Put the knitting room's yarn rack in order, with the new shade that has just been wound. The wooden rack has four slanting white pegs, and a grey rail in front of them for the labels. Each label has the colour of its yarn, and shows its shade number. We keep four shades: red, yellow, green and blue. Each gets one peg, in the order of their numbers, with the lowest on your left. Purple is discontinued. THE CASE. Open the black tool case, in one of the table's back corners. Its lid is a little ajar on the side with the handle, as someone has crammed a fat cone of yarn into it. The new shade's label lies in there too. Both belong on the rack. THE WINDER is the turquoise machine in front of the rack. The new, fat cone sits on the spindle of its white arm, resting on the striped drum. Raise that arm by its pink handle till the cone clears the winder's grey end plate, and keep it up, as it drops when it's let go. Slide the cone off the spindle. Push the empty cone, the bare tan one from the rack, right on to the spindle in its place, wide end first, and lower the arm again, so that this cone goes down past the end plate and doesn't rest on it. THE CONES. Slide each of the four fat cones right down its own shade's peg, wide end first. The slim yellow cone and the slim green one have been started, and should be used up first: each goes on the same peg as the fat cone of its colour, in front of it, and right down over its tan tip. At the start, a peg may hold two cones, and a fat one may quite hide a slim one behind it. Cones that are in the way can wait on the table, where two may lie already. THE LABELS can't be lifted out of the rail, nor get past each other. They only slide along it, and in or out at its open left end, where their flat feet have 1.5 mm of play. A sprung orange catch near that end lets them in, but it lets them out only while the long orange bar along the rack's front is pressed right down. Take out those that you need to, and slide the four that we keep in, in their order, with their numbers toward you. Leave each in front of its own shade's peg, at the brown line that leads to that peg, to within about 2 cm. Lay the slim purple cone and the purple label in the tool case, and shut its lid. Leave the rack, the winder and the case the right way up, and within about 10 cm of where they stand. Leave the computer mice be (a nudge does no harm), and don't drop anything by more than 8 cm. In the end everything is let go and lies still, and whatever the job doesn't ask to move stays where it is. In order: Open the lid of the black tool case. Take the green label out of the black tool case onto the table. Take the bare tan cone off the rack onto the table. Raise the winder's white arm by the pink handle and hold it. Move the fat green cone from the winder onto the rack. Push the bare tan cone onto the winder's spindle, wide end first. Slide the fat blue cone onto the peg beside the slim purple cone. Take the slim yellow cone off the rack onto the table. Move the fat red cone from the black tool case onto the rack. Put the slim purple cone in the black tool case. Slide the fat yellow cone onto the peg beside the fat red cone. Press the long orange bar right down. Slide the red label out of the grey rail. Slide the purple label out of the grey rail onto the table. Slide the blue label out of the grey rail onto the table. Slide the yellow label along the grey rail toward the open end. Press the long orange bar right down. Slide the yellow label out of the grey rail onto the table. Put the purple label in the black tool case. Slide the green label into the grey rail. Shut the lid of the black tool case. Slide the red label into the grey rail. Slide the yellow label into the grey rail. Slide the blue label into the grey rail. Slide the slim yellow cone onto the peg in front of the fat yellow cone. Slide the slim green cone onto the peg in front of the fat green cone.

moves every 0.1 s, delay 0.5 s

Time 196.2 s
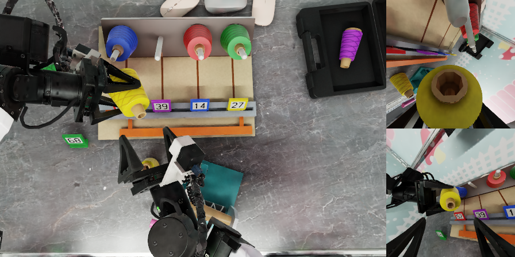C584 R482633266462514591577559523085 L475636285585553498546428552063

R498497502
hold
hold
hold
